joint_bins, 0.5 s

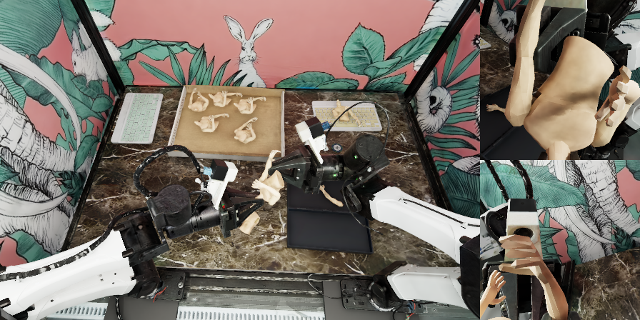R joints 32 75 37 50 -67 35, 197 -6 301, -13 99 8, 89 15 -43, 10. L joints -56 40 25 10 11 -25, 139 29 264, 36 -93 -10, -81 -36 46, 14. Camera -119 46 831, 54 3 -84, 5 -100 -1

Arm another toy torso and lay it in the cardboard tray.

128 128 128 129 128 128 0 128 127 128 127 128 128 0
